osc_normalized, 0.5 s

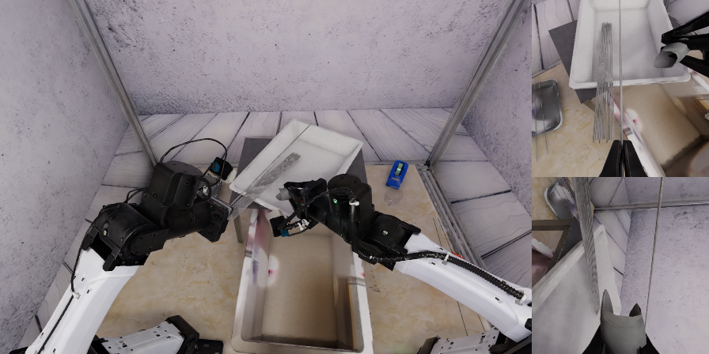R 292 45 357, 68 68 -26, 21 16 96, 22. L 211 179 375, 65 -39 -66, -52 -86 0, 2. Camera -150 43 883, 67 9 -74, 9 -100 -4

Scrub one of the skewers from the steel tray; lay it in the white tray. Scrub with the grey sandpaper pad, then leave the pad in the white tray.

[-0.006, 0.124, -0.006, -0.010, -0.046, 0.072, 0.62, 0.000, 0.000, 0.000, 0.000, 0.000, 0.000, 1.00]
